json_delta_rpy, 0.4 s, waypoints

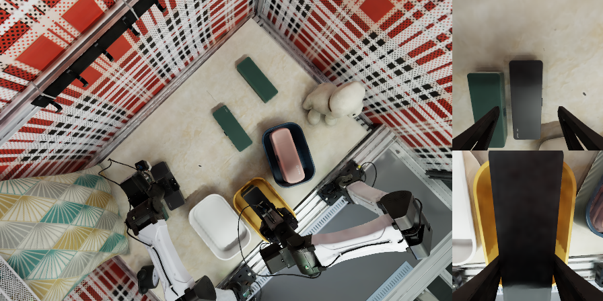R 126 -8 102, 26 -1 -97, -6 -100 0, 67. L 501 203 83, 25 -8 -97, -29 -96 1, 85. Camera 400 -42 882, 2 -2 -100, -69 -72 0

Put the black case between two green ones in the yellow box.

{"right": {"position": {"x": -0.7, "y": 1.6, "z": -16.4}, "rotation": {"roll": -0.1, "pitch": 0.2, "yaw": 0.1}, "grip": 0.59}, "left": {"position": {"x": 1.2, "y": 0.4, "z": -19.9}, "rotation": {"roll": 0.0, "pitch": -0.2, "yaw": 0.0}, "grip": 0.98}}
